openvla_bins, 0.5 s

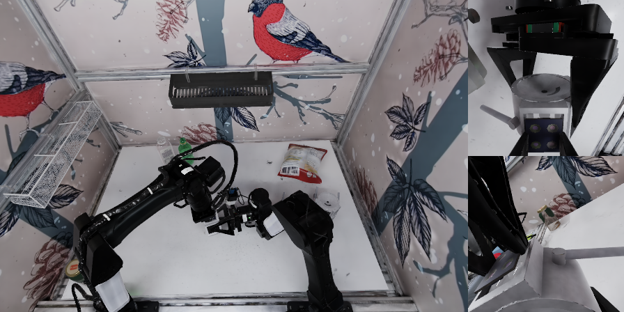R -72 234 817, -97 21 -14, -18 -21 96, 78. L -87 198 772, 16 62 77, 29 72 -64, 28. Camera 895, -3 -65 -76

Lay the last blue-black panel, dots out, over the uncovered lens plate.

128 128 128 128 128 128 176 127 129 128 128 128 128 109
